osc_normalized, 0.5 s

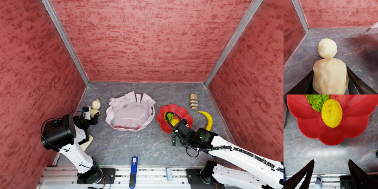R 170 -174 101, 34 -1 -94, -5 -100 -1, 79. L 384 417 40, 94 -11 -34, -11 -99 2, 66. Camera -51 59 798, 63 0 -77, 0 -100 1

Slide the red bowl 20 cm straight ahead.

[-0.004, 0.009, -0.009, -0.004, 0.002, -0.001, -0.66, 0.002, 0.000, -0.010, -0.012, -0.003, -0.003, -0.99]
